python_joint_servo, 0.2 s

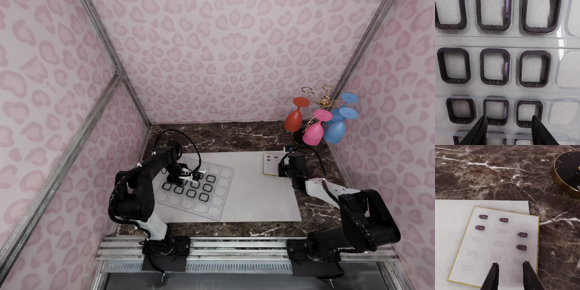R joints 13 84 34 9 8 6, 374 -242 79, 75 3 -66, 6 -100 3, 27. L joints -2 95 62 -57 8 101, 280 266 63, -2 -15 -99, -97 23 -1, 48. Camera -117 36 887, 60 6 -79, 4 -100 -5
right.servo_j([0.224, 1.464, 0.596, 0.152, 0.147, 0.098])
right.gripper.move(0.027)
left.servo_j([-0.041, 1.660, 1.082, -0.990, 0.147, 1.762])
left.gripper.move(0.048)

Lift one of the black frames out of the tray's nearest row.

right.servo_j([0.201, 1.561, 0.546, 0.386, 0.191, 0.122])
right.gripper.move(0.029)
left.servo_j([0.060, 1.618, 1.051, -0.983, 0.055, 1.900])
